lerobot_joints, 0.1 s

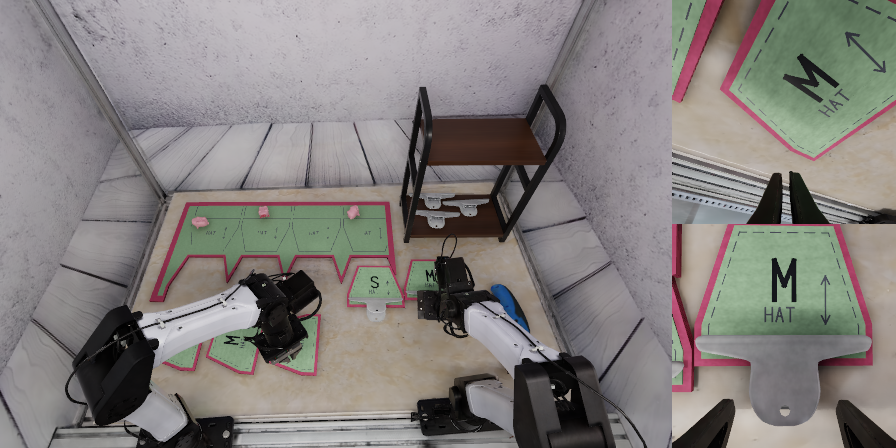R joints 4 66 27 -26 5 8, 248 -301 38, 44 -5 -90, -10 -99 1, 73. L joints -52 93 61 -60 11 -82, 140 75 67, -17 -9 -98, 50 -87 0, 4. Camera -135 -36 892, 62 -2 -79, -7 -100 -3
{"right_j1.pos": 4.3, "right_j2.pos": 65.9, "right_j3.pos": 27.1, "right_j4.pos": -25.7, "right_j5.pos": 4.8, "right_j6.pos": 8.3, "right_grip.pos": 83, "left_j1.pos": -52.4, "left_j2.pos": 92.7, "left_j3.pos": 61.3, "left_j4.pos": -60.4, "left_j5.pos": 11.4, "left_j6.pos": -81.7, "left_grip.pos": 5}

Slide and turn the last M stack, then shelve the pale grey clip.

{"right_j1.pos": 3.5, "right_j2.pos": 68.5, "right_j3.pos": 26.4, "right_j4.pos": -20.3, "right_j5.pos": 3.7, "right_j6.pos": 6.8, "right_grip.pos": 84, "left_j1.pos": -52.4, "left_j2.pos": 92.7, "left_j3.pos": 61.3, "left_j4.pos": -60.4, "left_j5.pos": 11.4, "left_j6.pos": -81.7, "left_grip.pos": 4}
